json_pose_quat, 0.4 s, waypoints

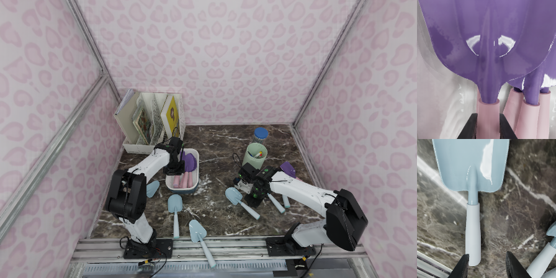R 175 -161 74, 0 0 -100, 74 -68 0, 34. L 330 209 72, 14 -5 -99, 1 -100 5, 22. Camera -119 60 894, 64 -2 -77, -2 -100 1
{"right": {"position": [0.175, -0.161, 0.074], "rotation": [0.002, 0.916, 0.402, 0.000], "gripper": 0.034}, "left": {"position": [0.330, 0.209, 0.072], "rotation": [0.024, 0.997, 0.005, 0.071], "gripper": 0.022}}

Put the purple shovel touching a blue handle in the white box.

{"right": {"position": [0.174, -0.143, 0.062], "rotation": [-0.001, 0.924, 0.382, 0.000], "gripper": 0.035}, "left": {"position": [0.329, 0.210, 0.077], "gripper": 0.035}}
